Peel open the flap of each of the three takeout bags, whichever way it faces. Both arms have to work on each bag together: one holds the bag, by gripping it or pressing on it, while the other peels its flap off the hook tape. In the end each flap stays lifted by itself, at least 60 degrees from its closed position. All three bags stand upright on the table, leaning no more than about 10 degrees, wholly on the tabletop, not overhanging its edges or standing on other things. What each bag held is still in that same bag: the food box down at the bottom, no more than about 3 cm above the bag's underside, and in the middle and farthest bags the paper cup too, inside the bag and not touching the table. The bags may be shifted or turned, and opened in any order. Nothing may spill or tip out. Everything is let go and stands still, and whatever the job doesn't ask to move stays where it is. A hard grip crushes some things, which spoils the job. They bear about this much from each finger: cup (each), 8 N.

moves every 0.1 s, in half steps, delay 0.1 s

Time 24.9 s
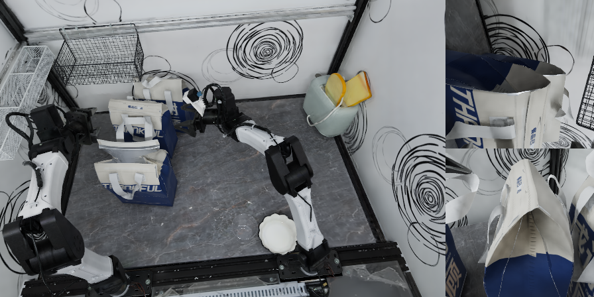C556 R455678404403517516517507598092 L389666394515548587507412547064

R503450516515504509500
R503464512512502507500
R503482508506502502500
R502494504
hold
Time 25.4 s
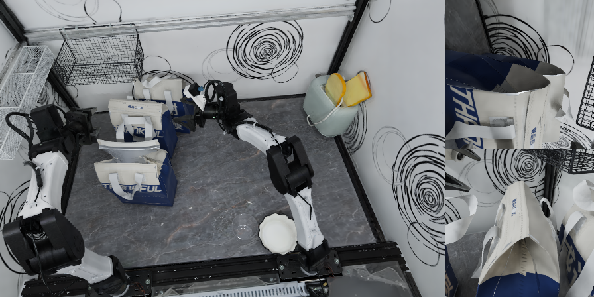C556 R455672406402511518518501598092 L389666394515548587507412547064

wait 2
R471508506
R441512510
R445516512
R434532503494498498500
R436538501490498495500
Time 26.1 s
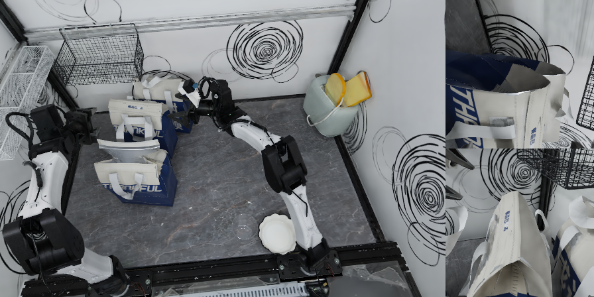C556 R449670408402509519518498598092 L389666394515548587507412547064

R439532510492500495500
R460528505492502495500
R468530502492502495500
R472534500492502495500
R472532502494500498500
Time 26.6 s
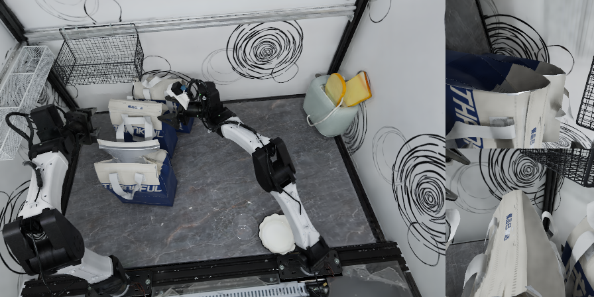C556 R441673410402510518518499598092 L389666394515548587507412547064

R472534500494500496500
R476536496492500495500
R480532497494500496500
R482530497494498498500
R480532497
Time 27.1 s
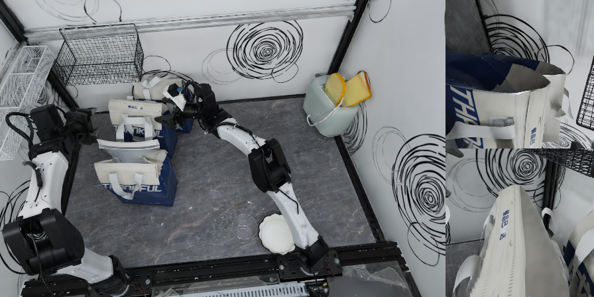C556 R437676411402510519519499598092 L389666394515548587507412547064

R480532497
R482528493
R486520493
R488516493
R490516495
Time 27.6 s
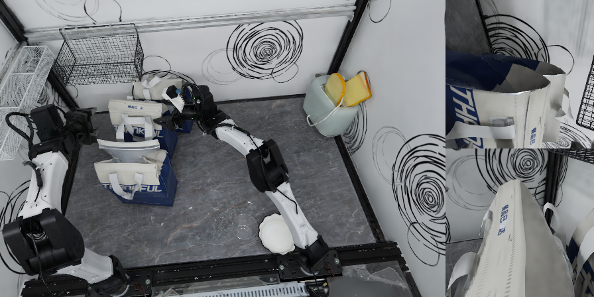C556 R436678411402511518518500598092 L389666394515548587507412547064

R490516495
R490516493
R492516493
R494512496
R498510498
R500508500
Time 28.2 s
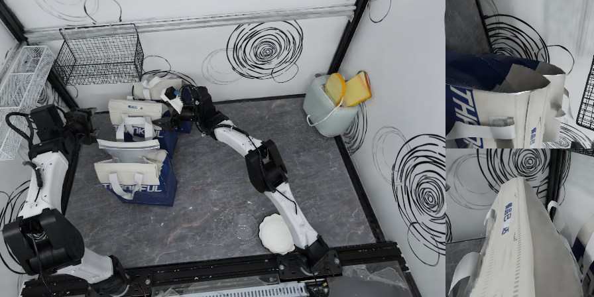C556 R435679410402511517518501598092 L389666394515548587507412547064

R502504500
R502504500
R502504500
R502504500
R502504500
R502504500
R502504500
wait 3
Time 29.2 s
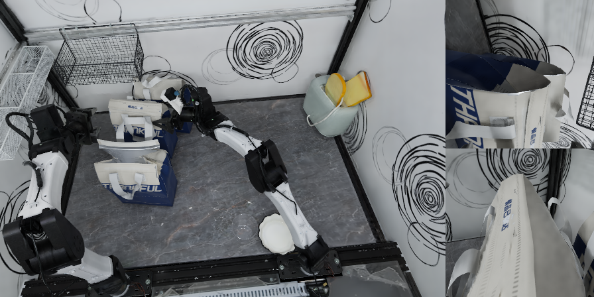C556 R435680410402512517518501598092 L389666394515548587507412547064

hold
R502498502500502500460
R502498502500502500460
R500498500500500500460
R500498500500500500460
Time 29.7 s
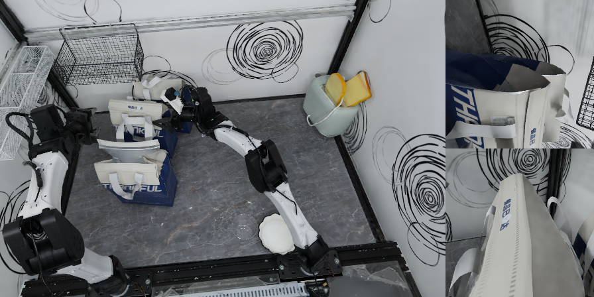C556 R435680410402512517518502598088 L389666394515548587507412547064

R500498500500500500460
R500482500
R500466500
R500450500
R500436500
R500440500
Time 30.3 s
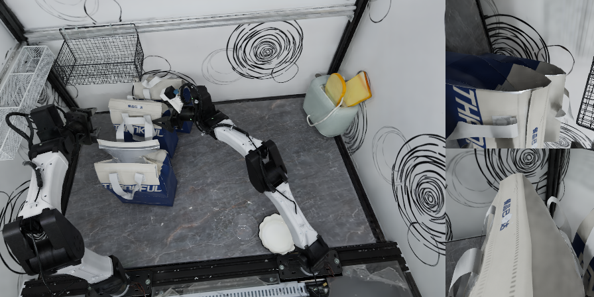C556 R435679410403514518518503598088 L389666394515548587507412547064

R500452500506500504490
R497470492506500504490
R491474483506500504490
R488472475508498505490
R485456465510498507490
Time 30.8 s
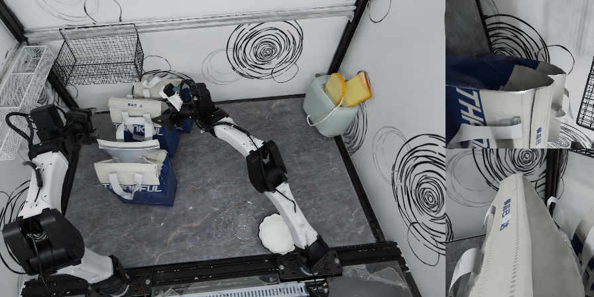C556 R435678411403516518519505598088 L389666394515548587507412547064

R481448456510496507490
R479446452508496507490
R478448450508494507490
R480448448508494507490
R483460455506494506490
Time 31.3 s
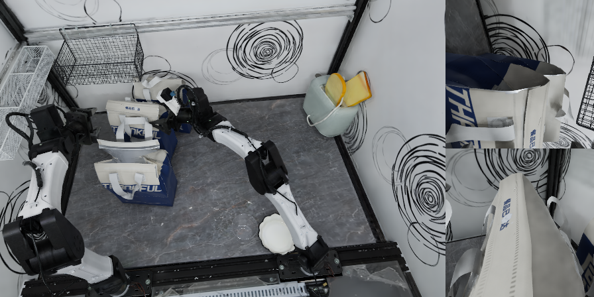C556 R433679407403515520521503598088 L389666394515548587507412547064

R487472461506494506490
R490482469504494506490
R492490473504494506490
R492492475502494504490
R488494477502494500490
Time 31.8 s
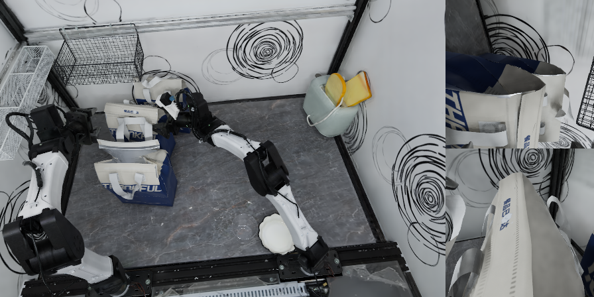C556 R432680405403513520521501598088 L389666394515548587507412547064

R486498477500494498490
R484504479500494496490
R482508479500494494490
R477514480498494494490
R477516480498494494490
R477516480500494494490
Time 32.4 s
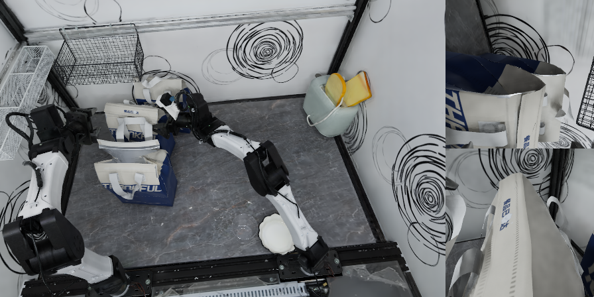C556 R432680405403512521521502598088 L389666394515548587507412547064

R479516480500492494490
R481516483500492494490
R481516483498494494490
R483518483498494496490
R485518483498494496490
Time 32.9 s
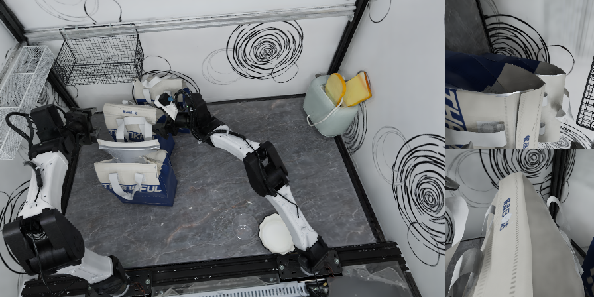C556 R431680404403513520521501598088 L389666394515548587507412547064

R489518487498494496490
R493516491
R496516494
R498516494
R498514494
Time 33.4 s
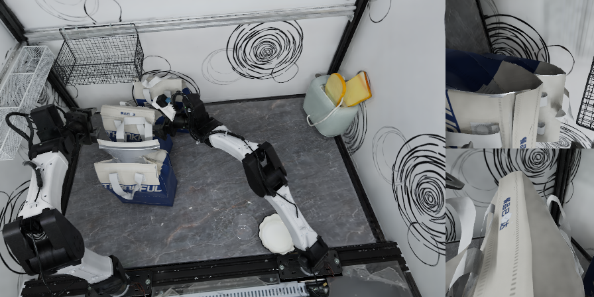C556 R429680403403514519519500598088 L389666394515548587507412547064

R498514494
R498514496
R500514498
R500514498
R500514498
R500514498
R500514498
R500512498
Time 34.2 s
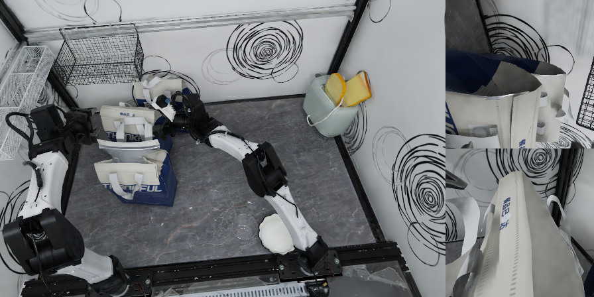C556 R429680402403514518518499598088 L389666394515548587507412547064

R500512500
R500512500
R500512500 L505506520
R500512500 L511512543
R500512500 L516516559
R500512500 L515520567
R500512500 L506514557
R500512500 L501500546
R500512500 L499486538
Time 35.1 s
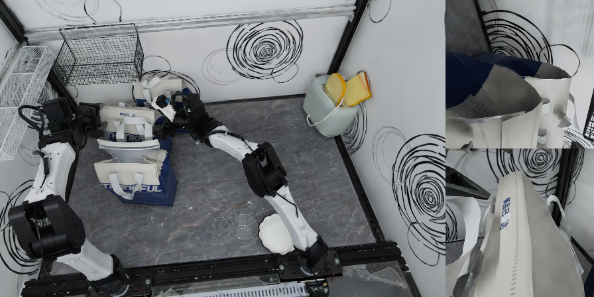C556 R429680402403514518518499598088 L392669402516549586507413549064

R500512500 L499482534
R500512500 L502482526
R500512500 L501488518
R500510500 L501480514
R500512500 L501472510
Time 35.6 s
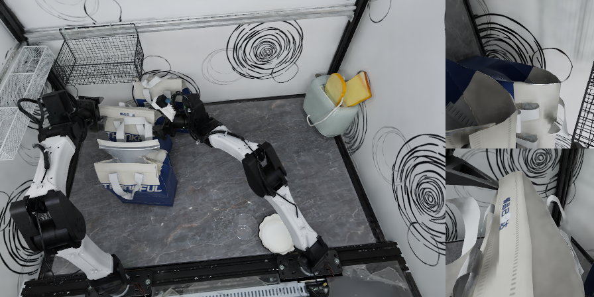C556 R429680402403514518518499598088 L392666406515549586507413549064

R500512500 L503462516
R500512500 L504456524506502500500
R500512498 L505456536506502500500
R500510500 L509478543
R500512500 L511494543494500498500
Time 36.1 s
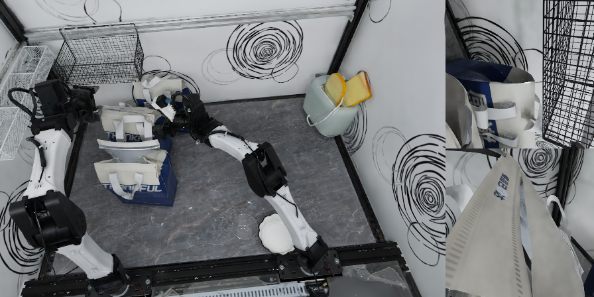C556 R429680402403514518518499598088 L392655409514545588508411544064

R500512500 L511500541490500497500
R500512500 L506490527490500497500
R500512500 L503478514492500497500
R500512500 L500492504492498497500
R500512500 L500512502490498497500
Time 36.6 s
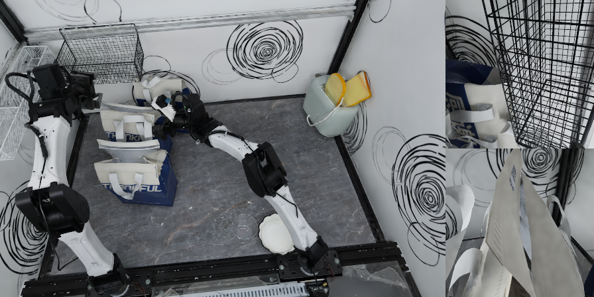C556 R429680402403514518518499598088 L394646415515544589508410543064

R500512500 L500532504488500497500
R500512500 L499534508490500497500
R502512500 L499528510492500497500
R502512500 L499524510
R500512500 L499520510
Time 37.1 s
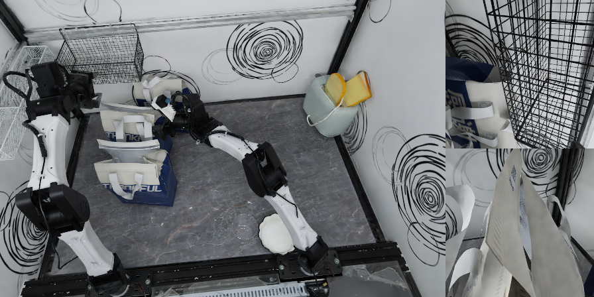C556 R429680402403514518518499598088 L394647414515546588507411545064

R500512500 L502512506
R502512500
R502512500 L502494500
R502512500 L502494500
R500512500 L502496500
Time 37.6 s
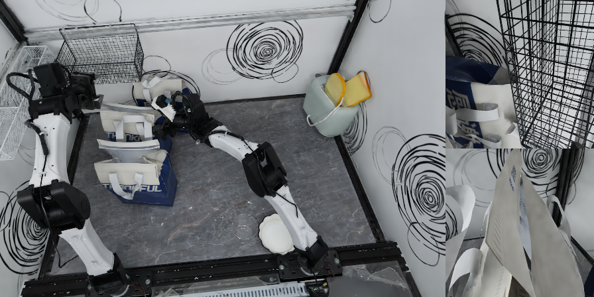C556 R429680402403514518518499598087 L393650415515548586506412548064

R502512500
R500512500
R500512500
R502512500
R502512500
R502512500496502498514
R500512500496500498506
R502512500496502498505
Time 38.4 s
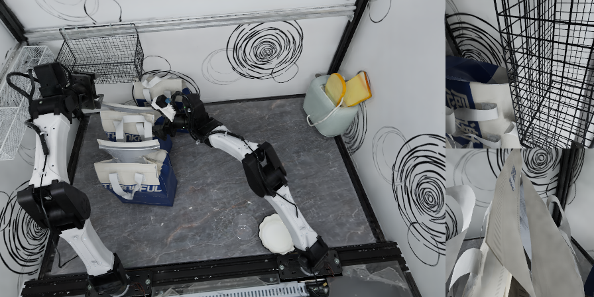C556 R429681402403514518518499598090 L394649415515548586507412547064

R502506502
R502504500
R502504500
R502474502
R502444502500502500500
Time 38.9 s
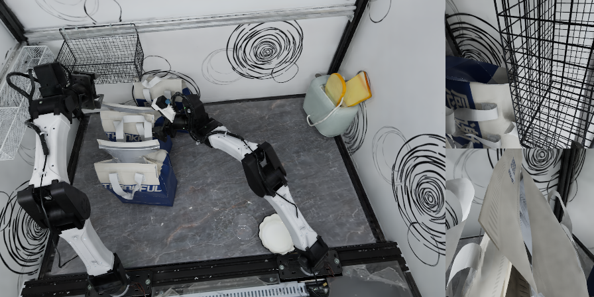C556 R429682402403514517518500598092 L394649415515548586507412547064

R500414502
R500390502
R504374504509502509500
R512362507515502513500
R521372512519504515500
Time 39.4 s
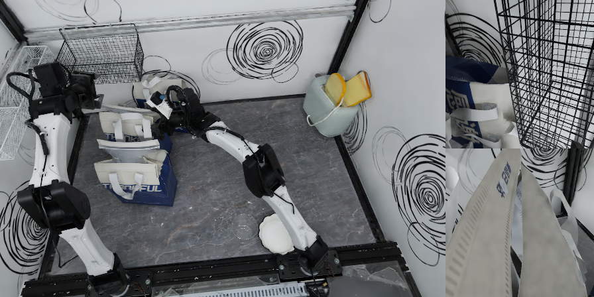C556 R427678400404523514516507598092 L394649415515548586507412547064

R527390514521506518500
R531404516521506518500
R537402517523506518500
R559386510525506520500
R555368510528506522500
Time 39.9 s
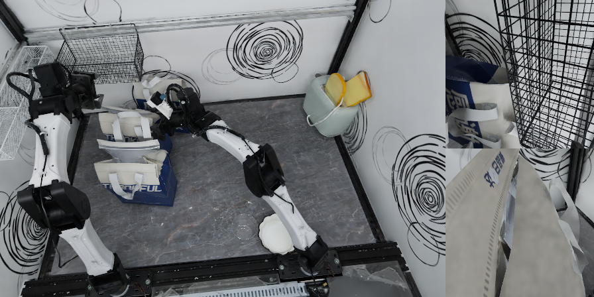C556 R429681399404526512515511598092 L394649415515548586507412547064

R546360507528506522500
R552364508530504524500
R578370506530506524500
R572362505532506524500
R551358510532504524500
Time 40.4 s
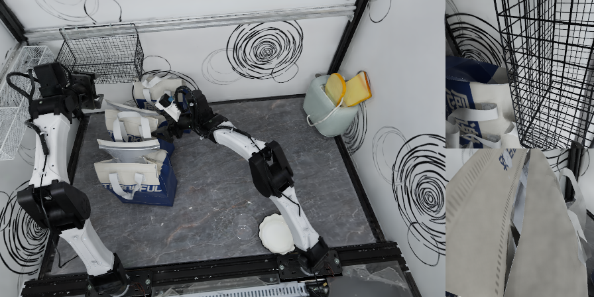C556 R435682398404527512516512598092 L394649415515548586507412547064

R527360516534504525500
R549366512536506525500
R547366512536506525500
R543360513536506525500
R530342524542508527500
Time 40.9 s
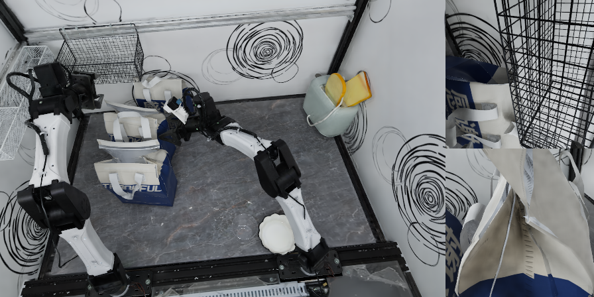C556 R442685396405529510515516598092 L394649415515548586507412547064

R524338522542508527500
R523340520542508527500
R523340520542508527500
R521348520540508525500
R527376514535506521500
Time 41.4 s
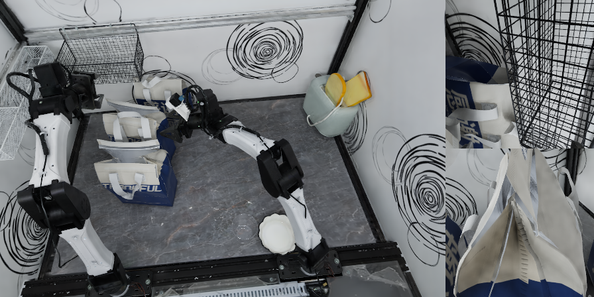C556 R444678397404524512515512598092 L394649415515548586507412547064

R540424527521510518500
R553476540505516514500
R551514544493516510500
R548538552483518507500
R544536555481518509500
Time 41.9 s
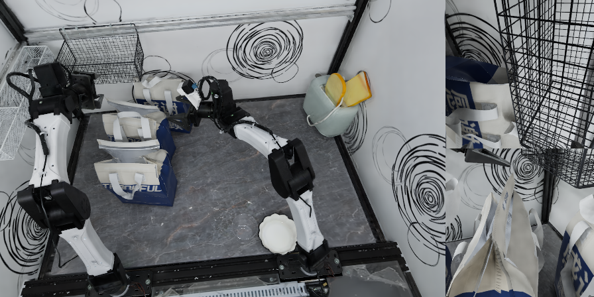C556 R453667404403514522523504597092 L394649415515548586507412547064

R540534557483518511500
R542544561481520511500
R543556565477522508500
R541566565475520506500
R524568552478516504500
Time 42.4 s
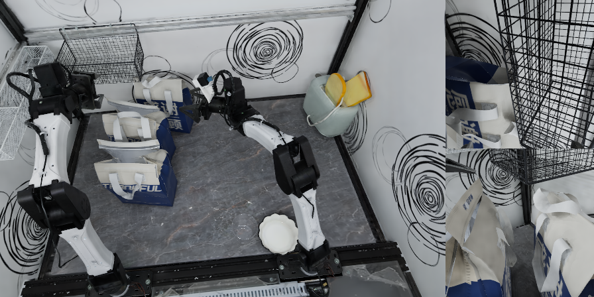C556 R463667413406510531533511594092 L394649415515548586507412547064

R519574546478514504500
R515568539480512503500
R515566537482510503500
R511564535484510503500
R513564535484510503500
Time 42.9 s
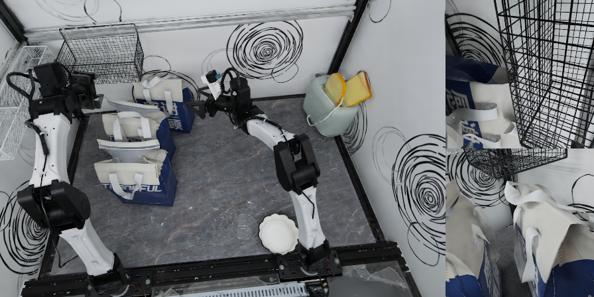C556 R468670419408510537538518591092 L394649415515548586507412547064

R512560533486510503500
R508558529486508501500
R506558527486508501500
R508558529486508501500
R506556527486508501500
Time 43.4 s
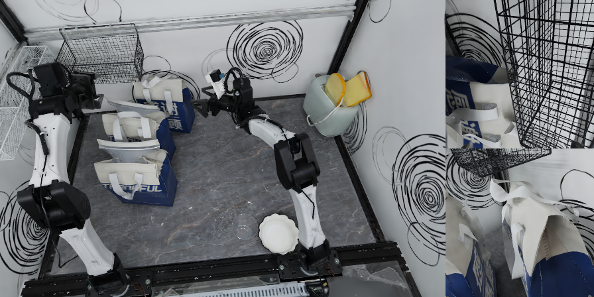C556 R471672422409510540541522588092 L394649415515548586507412547064

R504552524488506501500
R501548520490504501500
R497546516492504501500
R495544516492504499500
R495544516492504499500
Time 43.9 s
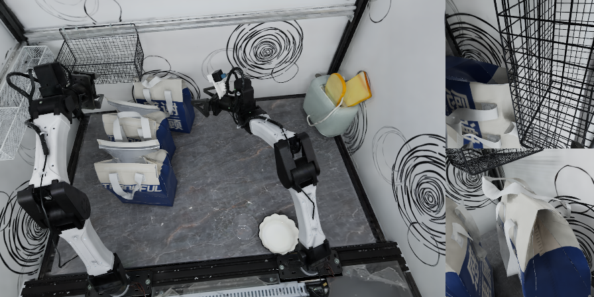C556 R472674424410510541543524587092 L394649415515548587507412547064

R495542512492502499500
R497526508
hold
R500486500
R500486498
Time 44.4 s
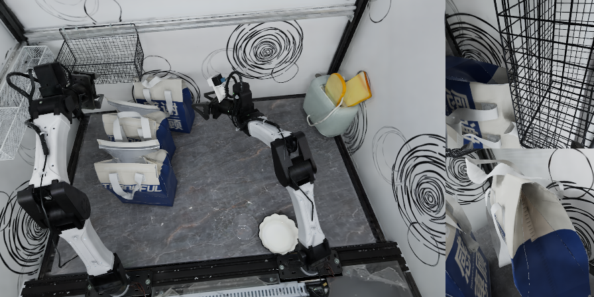C556 R472681426410513542544528585092 L394649415515548587507412547064

R500488498
R500490498
R500490498
R500492498
R500492498
R500492498
R500492500
R500492498
R500492500
R500492500
R500494500
R500494498
hold
